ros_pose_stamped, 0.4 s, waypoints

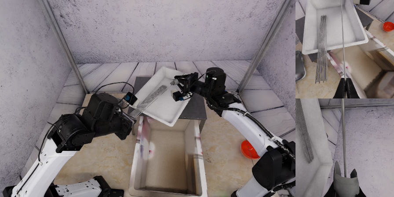R 435 -25 382, 62 77 -16, 11 11 99, 22. L 191 150 377, 59 -47 -65, -63 -78 0, 2. Camera -150 43 883, 67 9 -74, 9 -100 -4
right_pose: {position: {x: 0.4347, y: -0.0250, z: 0.3816}, orientation: {x: 0.259, y: 0.716, z: 0.613, w: 0.211}}
right_gripper: {position: 0.0216}
left_pose: {position: {x: 0.1914, y: 0.1500, z: 0.3768}, orientation: {x: 0.857, y: -0.302, z: 0.395, w: 0.138}}
left_gripper: {position: 0.0017}

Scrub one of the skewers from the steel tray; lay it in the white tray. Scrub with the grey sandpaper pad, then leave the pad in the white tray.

right_pose: {position: {x: 0.4518, y: -0.0390, z: 0.3793}, orientation: {x: 0.265, y: 0.716, z: 0.606, w: 0.225}}
right_gripper: {position: 0.0180}
left_pose: {position: {x: 0.1906, y: 0.1495, z: 0.3763}, orientation: {x: 0.856, y: -0.304, z: 0.394, w: 0.138}}
left_gripper: {position: 0.0000}
